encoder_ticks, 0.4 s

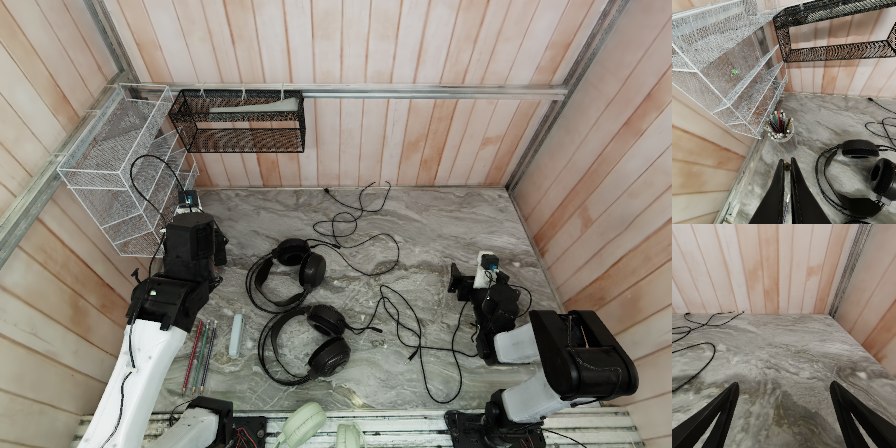R joints 0 91 11 68 3 -2, 364 -318 98, 97 -7 -21, -6 -100 3, 94. L joints -10 58 68 -41 -29 -5, 314 332 323, 82 34 -46, 29 -94 -18, 7. Camera -108 55 889, 62 -1 -79, -1 -100 0
2044,3080,2177,2819,2085,2029,94,1930,2709,2821,1579,1721,1996,7

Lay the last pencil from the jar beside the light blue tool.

2044,3080,2177,2819,2085,2029,94,2012,2660,2765,1444,1882,2016,2
